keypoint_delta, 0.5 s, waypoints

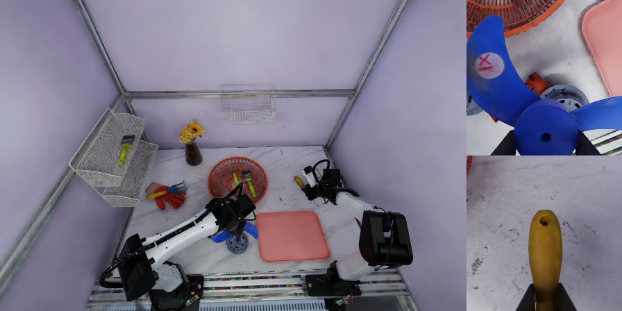R 359 831 510, -28 76 58, 90 1 43, 20. L 0 764 296, 10 96 27, 91 2 -42, 51. Camera 906, 0 75 66, 100 0 0

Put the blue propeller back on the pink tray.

R500500500518500509482500492 L651527487470497519548499488
